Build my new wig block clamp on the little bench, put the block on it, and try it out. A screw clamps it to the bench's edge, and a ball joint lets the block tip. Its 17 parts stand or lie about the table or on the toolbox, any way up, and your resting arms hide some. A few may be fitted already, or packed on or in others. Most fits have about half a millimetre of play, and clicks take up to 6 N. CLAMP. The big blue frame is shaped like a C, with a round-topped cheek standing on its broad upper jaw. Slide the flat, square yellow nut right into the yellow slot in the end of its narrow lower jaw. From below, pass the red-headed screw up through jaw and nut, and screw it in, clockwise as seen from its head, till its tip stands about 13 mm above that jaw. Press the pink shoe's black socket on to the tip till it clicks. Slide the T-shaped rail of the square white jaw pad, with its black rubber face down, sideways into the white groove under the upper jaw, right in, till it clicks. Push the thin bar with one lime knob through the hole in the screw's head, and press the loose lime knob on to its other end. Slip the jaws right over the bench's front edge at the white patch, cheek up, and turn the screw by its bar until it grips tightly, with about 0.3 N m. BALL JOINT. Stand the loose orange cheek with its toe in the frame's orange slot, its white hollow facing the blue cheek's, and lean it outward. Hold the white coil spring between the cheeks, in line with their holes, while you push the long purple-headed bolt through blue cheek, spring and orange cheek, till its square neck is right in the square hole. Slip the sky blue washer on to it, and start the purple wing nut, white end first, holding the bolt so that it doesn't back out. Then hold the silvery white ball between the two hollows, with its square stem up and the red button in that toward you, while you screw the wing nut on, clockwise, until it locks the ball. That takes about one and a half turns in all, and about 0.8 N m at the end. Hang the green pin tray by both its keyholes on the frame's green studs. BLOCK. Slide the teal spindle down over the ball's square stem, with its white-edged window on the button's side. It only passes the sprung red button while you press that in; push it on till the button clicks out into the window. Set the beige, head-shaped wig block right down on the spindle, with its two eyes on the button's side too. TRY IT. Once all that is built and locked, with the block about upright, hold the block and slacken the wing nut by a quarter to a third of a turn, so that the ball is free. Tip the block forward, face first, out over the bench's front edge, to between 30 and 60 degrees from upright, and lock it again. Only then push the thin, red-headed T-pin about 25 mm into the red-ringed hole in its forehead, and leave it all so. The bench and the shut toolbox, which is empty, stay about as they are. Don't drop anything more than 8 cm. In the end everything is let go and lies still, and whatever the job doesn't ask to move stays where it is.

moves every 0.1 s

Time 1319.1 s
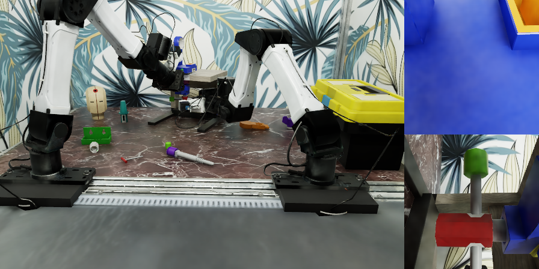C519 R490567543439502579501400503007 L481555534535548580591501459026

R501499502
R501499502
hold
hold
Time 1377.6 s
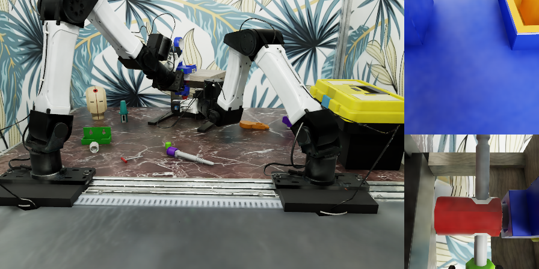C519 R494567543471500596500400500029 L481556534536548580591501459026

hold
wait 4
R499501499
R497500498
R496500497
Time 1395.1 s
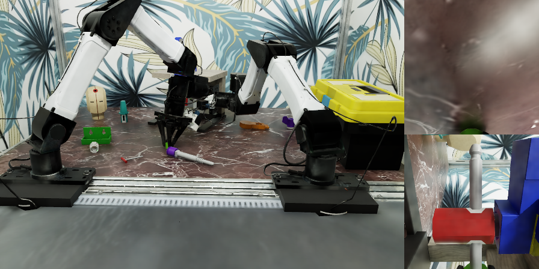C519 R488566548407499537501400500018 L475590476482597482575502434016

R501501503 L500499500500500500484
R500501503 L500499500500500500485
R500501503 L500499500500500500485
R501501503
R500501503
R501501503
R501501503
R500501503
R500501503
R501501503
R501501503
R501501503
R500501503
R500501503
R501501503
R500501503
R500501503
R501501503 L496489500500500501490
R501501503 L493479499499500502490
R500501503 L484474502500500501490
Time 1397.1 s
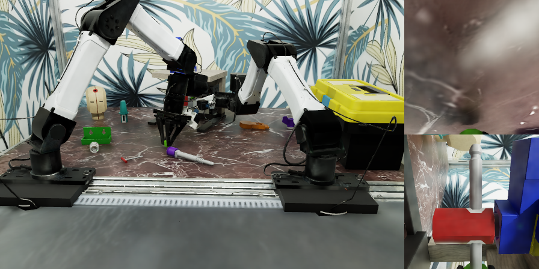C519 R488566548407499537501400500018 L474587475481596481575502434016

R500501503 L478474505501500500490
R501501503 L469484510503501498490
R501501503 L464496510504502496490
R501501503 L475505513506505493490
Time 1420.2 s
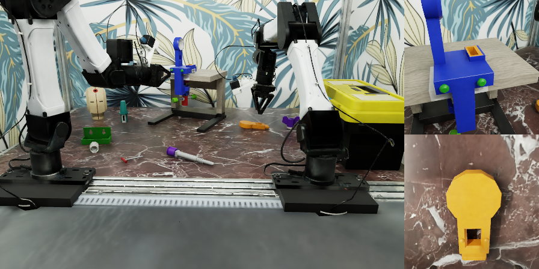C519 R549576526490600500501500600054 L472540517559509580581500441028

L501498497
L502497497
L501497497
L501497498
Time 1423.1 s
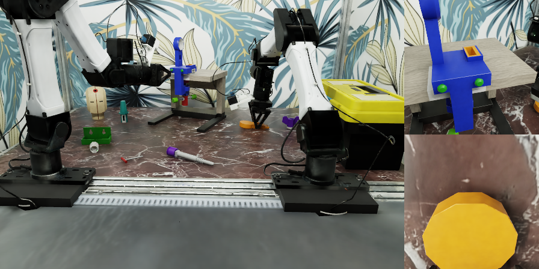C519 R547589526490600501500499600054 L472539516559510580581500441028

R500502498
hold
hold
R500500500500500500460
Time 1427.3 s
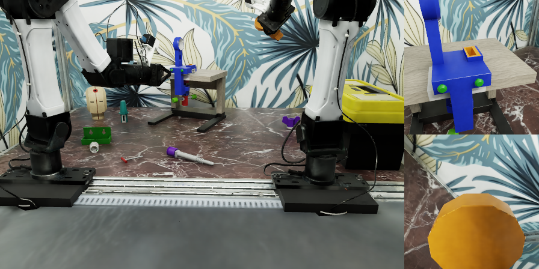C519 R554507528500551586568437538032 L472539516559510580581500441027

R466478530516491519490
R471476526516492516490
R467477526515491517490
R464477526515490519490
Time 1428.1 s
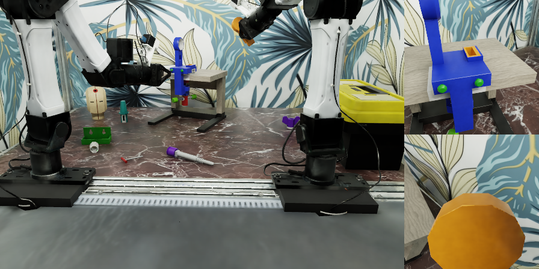C519 R535510540471541587576455546032 L472539516559510580581500441027

R466478516512489517490
R463478515512487518490
R471477512512490515490
R467480510511488516490
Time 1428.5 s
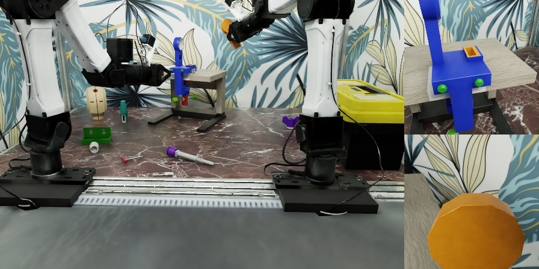C519 R525512544456534583577466554032 L472539516559510580581500441027

R463479509511487518490
R457481507510483520490
R453485505509481521490
R454486500508480521490
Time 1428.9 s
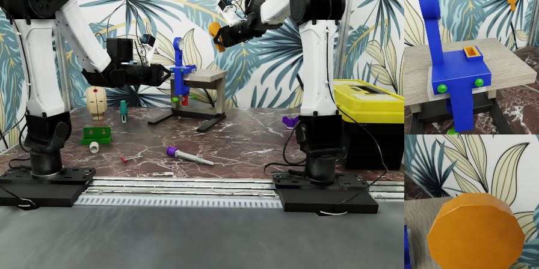C519 R511516546437525574571480567032 L472539516559510580581500441027

R455485497508480520490
R457485492508479519490
R461485490507480518490
R473482492508485514490
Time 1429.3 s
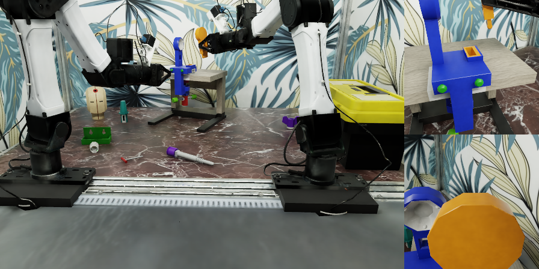C519 R499519544422516561560492579032 L472539516559510580581500441027

R478482491508487512490
R482482491508489511490
R483484491507490510490
R487486493507492508490
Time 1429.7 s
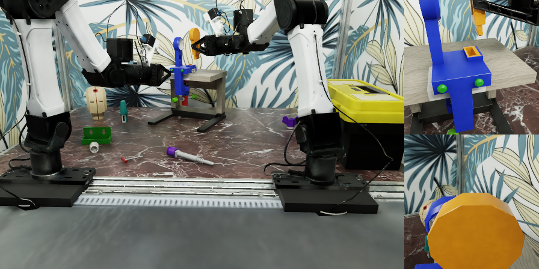C519 R492520542414508550550498587032 L472539516559510580581500441027

R490488495506494506490
R492489496506496506490
R493490497505497505490
R493491497505497505490
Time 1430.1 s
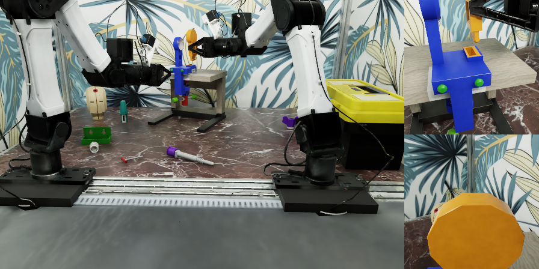C519 R489521540411506545545501589032 L472539516559510580581500441027

R493492498505497505490
R493492498505497504490
R495492499505498504490
R497489499506499503490
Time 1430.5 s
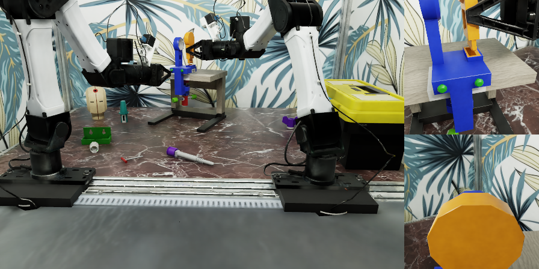C519 R487523539409506541541504591032 L472539516559510580581500441027

R499487501507500503490
R499486501507501503490
R500486502507501503490
R500486502507501503490
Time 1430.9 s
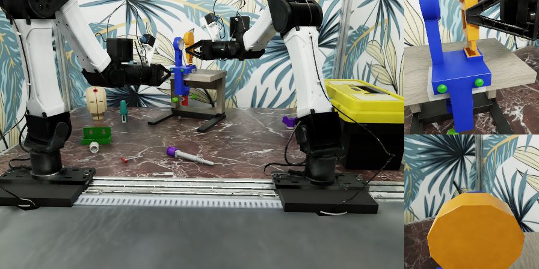C519 R487523539409505540541504591032 L472539516559510580581500441027

R500487502507501503490
R500488502506501502490
R500491501505501502490
R500494501503501501490
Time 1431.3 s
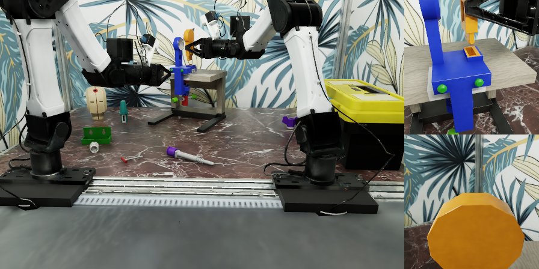C519 R487520539409501541541501591032 L472539516559510580581500441027

R500496501
hold
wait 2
R501503501500501499490
R501506501501502497490
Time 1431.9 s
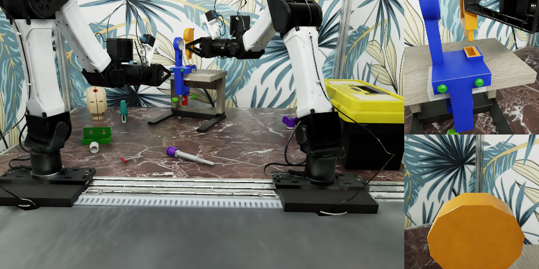C519 R487520539409500541541500591032 L472539516559510580581500441027

R502508501502502496490
R502511501503502495490
R502514500503502495490
R502513500503502495490
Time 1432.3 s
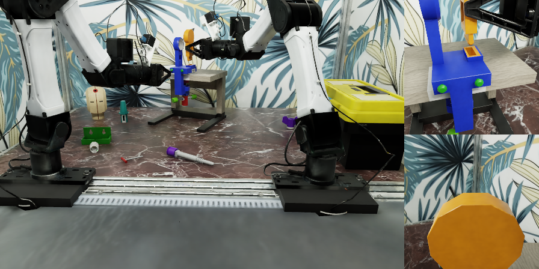C519 R487521539409501542542496591032 L472539516559510580581500441027

R501511500502501496490
R501507500501501497490
R501505500
R501505500
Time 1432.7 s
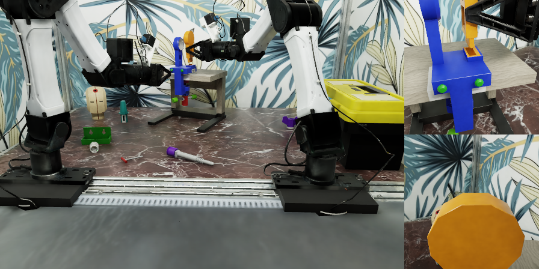C519 R487522539410502543542494590032 L472539516559510580581500441027

R501506499
R500505499
R500504499
hold
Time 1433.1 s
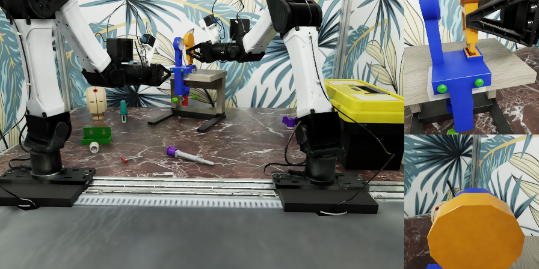C519 R487524539410504543543494590032 L472539516559509580581500441027

hold
R500498499
R500498499
R500498499
R500497500
R500497500
R501497500
R500497500
R500496498502499501490
R499495497502497502490
R501497498501498503490
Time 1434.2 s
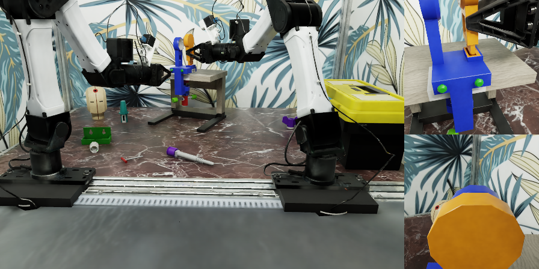C519 R487524539410504543543494590032 L472539516559509580581500441027

R503498500500499503490
R503500501498499504490
R503501502496499504490
R503502502497499504490
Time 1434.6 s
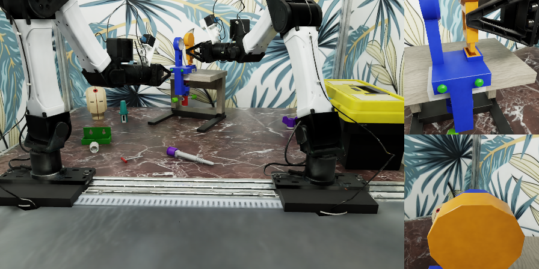C519 R487524539410502543543496590032 L472539516559509580581500441027

R503505502497499503490
R503507502498499502490
R503510502
R502512503
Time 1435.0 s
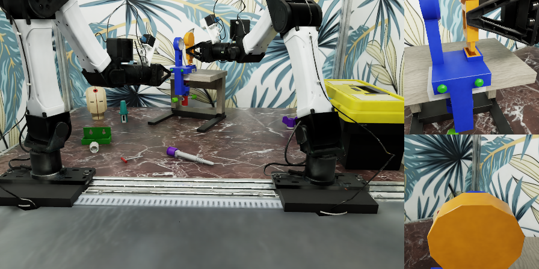C519 R487523539410502543543497590032 L472539516559509580581500441027

R502513503
R502512503
R502511503
R502509502
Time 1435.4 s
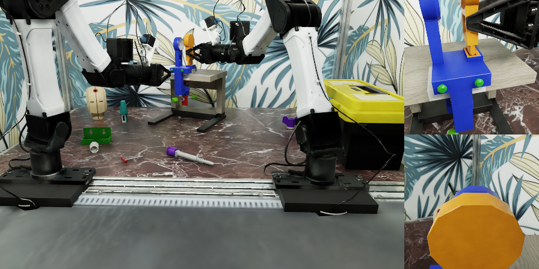C519 R487525539410502543543497590032 L472539516559509580581500441027

R502508502
R502508502
R502509502
R502508502
R502507501
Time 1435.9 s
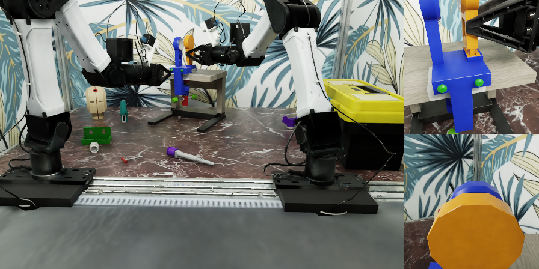C519 R487526539409501542542498591032 L472539516559509580581500441027

R501503501
hold
R501498501
R501498501
R501498500
R501498500
R501498500
R501498500
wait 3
R501497500501500501490
R501496500503500502490
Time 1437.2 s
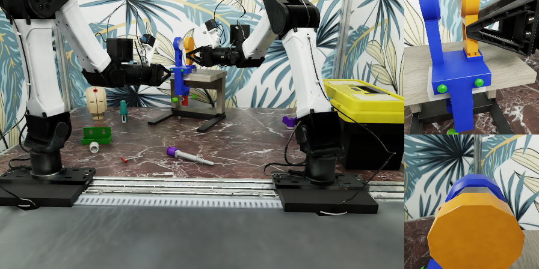C519 R487527539409501541541499591032 L472539516559509580581500441027

R502496500503499503490
R502500500502500503490
R501504501501501503490
R500507501500501503490
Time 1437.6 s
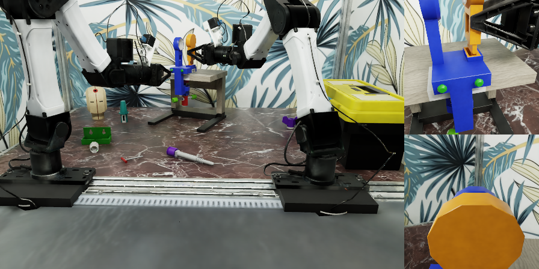C519 R488524539409497540540497591032 L472539516559509580581500441027

R499508501499501503490
R499508501499501503490
R499508501499501503490
R499508501
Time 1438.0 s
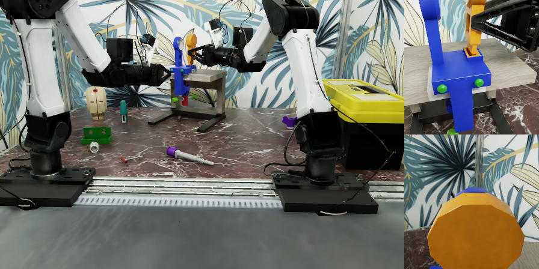C519 R489524539409493540541496591032 L472539516559509580581500441027

R499508501499501503490
R500508501499501503490
R500508501499501503490
R500508501499501503490
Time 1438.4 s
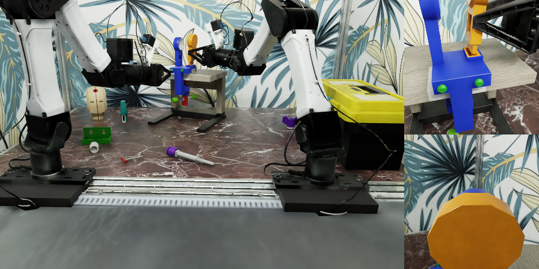C519 R489524538409489540540496591032 L472539516559509580581500441027

R499508501499501503490
R499508501499501503490
R499508501499501503490
R500508501498501503490
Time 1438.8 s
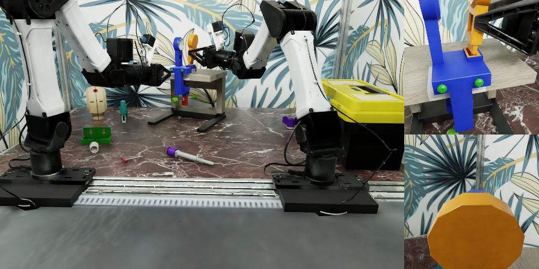C519 R489524538409486539540496592032 L472539516559509580581500441027

R500508501498501503490
R500508501498501503490
R500508501499501503490
R500509501499501503490
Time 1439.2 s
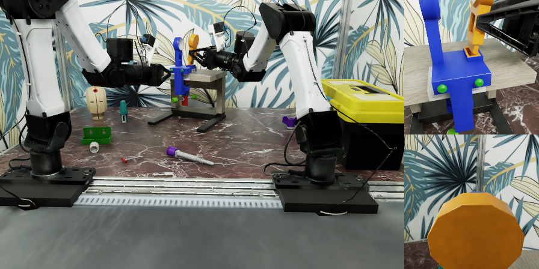C519 R490524538409482538540496592032 L472539516559509580581500441027

R499509501498501503490
R499510502498502503490
R499511502497502503490
R500512503496502502490
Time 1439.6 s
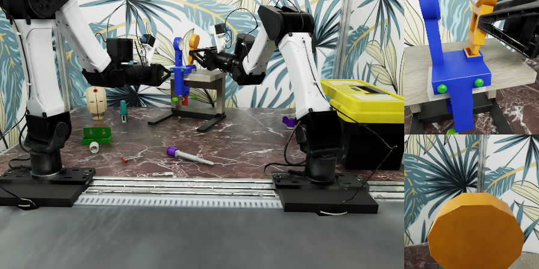C519 R490524537410479538539495592032 L472539516559509580581500441027

R499512504496502502490
R499512504495502501490
R499512505495502500490
R499512505495502500490
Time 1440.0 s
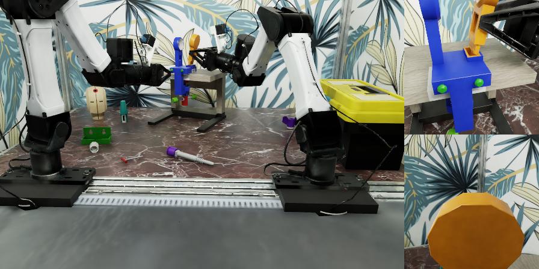C519 R490524537410478537539496592032 L472539516559509580581500441027

R499512505495502500490
R499512505495502500490
R499512504496502500490
R498512504496502499490
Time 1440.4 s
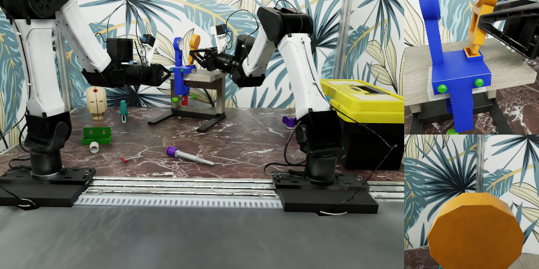C519 R490524537411477538540497592032 L472539516559509580581500441027

R498511503496501499490
R498511502496500499490
R499511502496500498490
R499510501497500498490
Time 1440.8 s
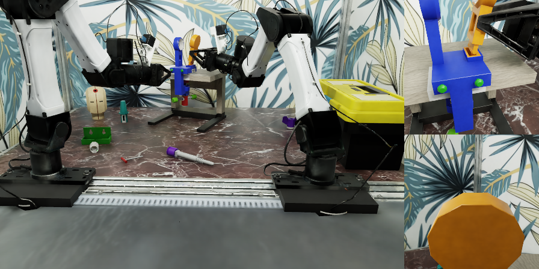C519 R490524538411477540541497591032 L472539516559509580581500441027

R499510501497500498490
R498509500497499498490
R499508500
R499508500
R499507500
R499507500
R499507500
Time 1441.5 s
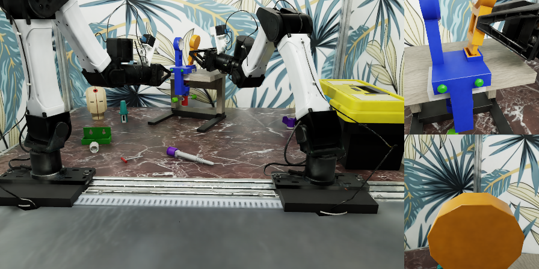C519 R490524538411477540542497591032 L472539516559509580581500441027

R499507501
R500507501
R500507501
R500507501
R500507501
R500507501
R499508501496500498490
R498510502494499497490
R497510502494499496490
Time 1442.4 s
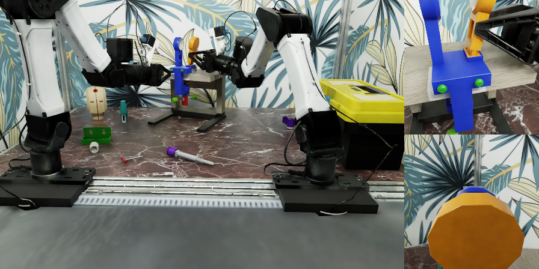C519 R489527538411479540541499591032 L472539516559509580581500441027

R499505501496500496490
R499500500498499496490
R499500500497499496490
R498500500497499495490
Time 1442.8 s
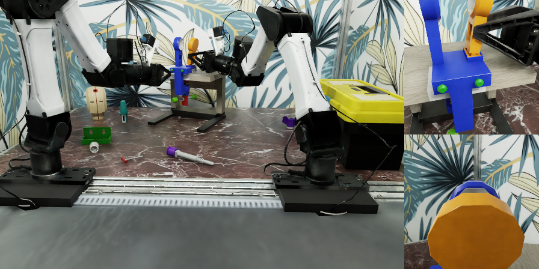C519 R489527538411482541542499591032 L472539516559509580581500441027

R498500500497499495490
R498500499497499495490
R498500499497499496490
R498499499498499496490
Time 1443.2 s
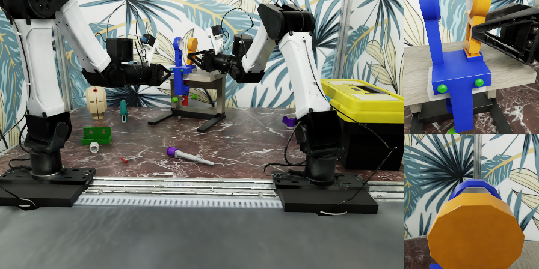C519 R489527538410486541542499591032 L472539516559509580581500441027

R498498499498499496490
R498498499499499497490
R498498499
R499498499
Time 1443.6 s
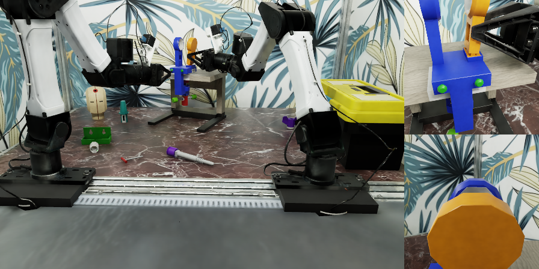C519 R488527538410487541542498591032 L472539516559509580581500441027

R499498499
R499498499
R499498499
R499498499
R499498499
R499498499
R499498499
R499498499
R499498499
R499498499
R499498499498499499514
R499498499498499499506
R499498499498499499505
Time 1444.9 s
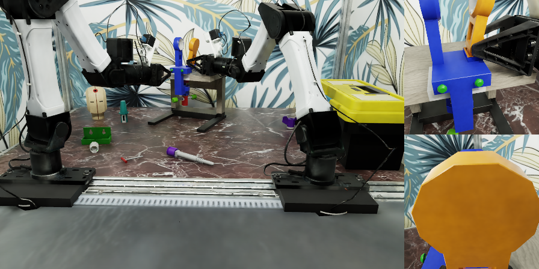C519 R488533539409494541541504591039 L472539516559509580581500441027

R500480499507500502500
R500477498507500503500
R500477498507500503500
R500477498506500503500
R500477498506500503500
R500478499506500503500
R501478499506500503500
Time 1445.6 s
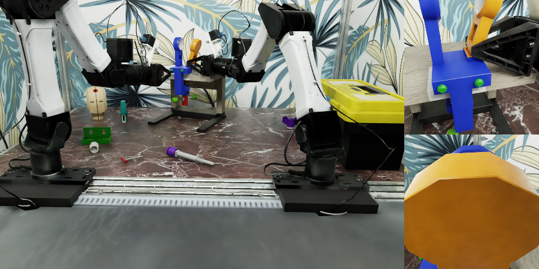C519 R488533539409495541541504591038 L472539516559509580581500441027

R501479499506500503500
R501479499506500503500
R501481499506500502500
R501485499505500502500
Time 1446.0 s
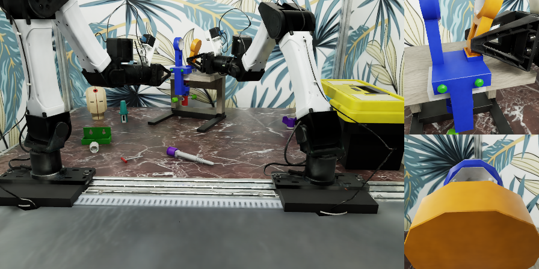C519 R488530539409492541541502591038 L472539516559509580581500441027

R500489498504500501500
R500494499
hold
R501502501
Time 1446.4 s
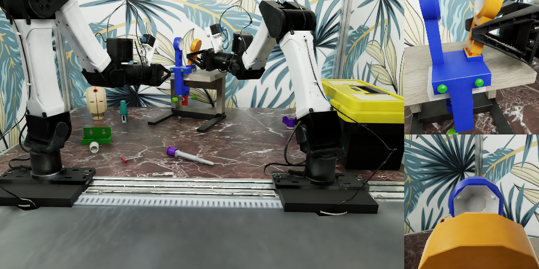C519 R488527538409490540541500591038 L472539516559509580581500441027

R500503501
R500502500
R499502500
R500503501
R500502501
R500502500
R500502500
R500502500
R500502500 L493510500492497501518
R500502500 L487520500484494502518
R500502500 L481526498477491502510
